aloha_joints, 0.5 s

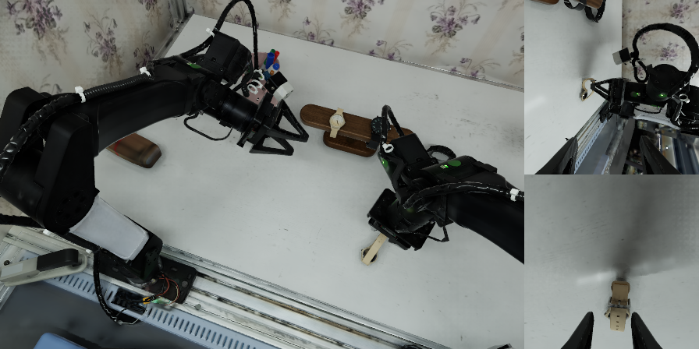R joints 38 91 57 -52 -2 57, 214 -120 55, 6 9 -99, -31 -95 -11, 35. L joints -13 84 57 -34 65 -29, 265 87 188, 1 -92 -39, -3 -39 92, 58. Camera -100 14 714, 47 17 -87, 33 -94 -1
[-0.233, 1.472, 0.994, -0.602, 1.130, -0.508, 0.62, 0.658, 1.591, 1.003, -0.900, -0.036, 1.003, 0.37]

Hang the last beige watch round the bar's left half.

[-0.233, 1.472, 0.994, -0.602, 1.130, -0.508, 0.63, 0.653, 1.605, 0.978, -0.884, -0.041, 0.998, 0.20]
